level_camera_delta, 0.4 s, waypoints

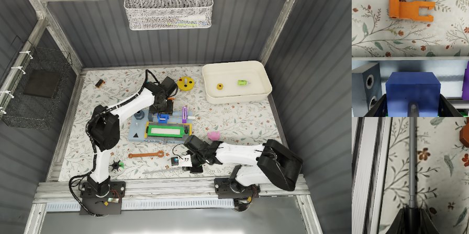R 19 945 272, -50 86 -6, -14 -1 99, 23. L -87 869 542, 3 97 25, 100 -1 -7, 60. Camera 959, -2 86 50, 100 3 0

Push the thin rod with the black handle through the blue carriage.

R501500499500500500477 L500500500500500500498
